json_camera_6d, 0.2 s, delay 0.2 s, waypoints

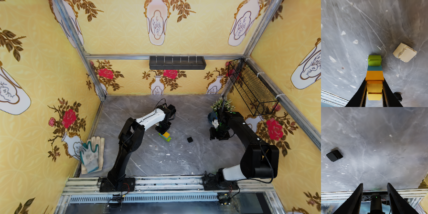R 360 209 835, 0 65 76, 100 4 -3, 53. L 20 182 926, 1 64 77, 64 -59 49, 29. Camera 885, 0 -64 -77
{"right": {"position": [0.360, 0.209, 0.835], "rotation": [0.048, -0.761, 0.647, 0.999, 0.040, -0.027], "gripper": 0.053}, "left": {"position": [0.020, 0.182, 0.926], "rotation": [-0.768, -0.487, 0.416, 0.641, -0.591, 0.490], "gripper": 0.029}}

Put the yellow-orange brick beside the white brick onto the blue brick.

{"right": {"position": [0.320, 0.210, 0.855], "rotation": [-0.035, -0.756, 0.653, 0.999, -0.024, 0.026], "gripper": 0.054}, "left": {"position": [0.020, 0.180, 0.922], "rotation": [-0.768, -0.487, 0.416, 0.641, -0.589, 0.493], "gripper": 0.000}}
